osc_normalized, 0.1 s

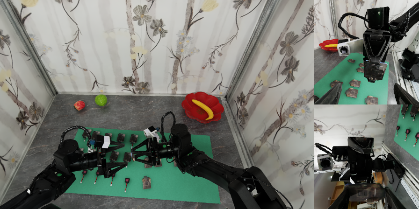R 215 26 236, -17 98 -10, -5 -11 -99, 51. L 212 77 234, 28 -95 -10, -95 -29 13, 83. Camera -99 -41 874, 67 -1 -74, 3 -100 4

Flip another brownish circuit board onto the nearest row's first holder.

[-0.005, 0.011, 0.003, 0.000, -0.002, -0.003, 0.15, 0.001, -0.011, 0.003, 0.000, 0.000, 0.000, -0.75]
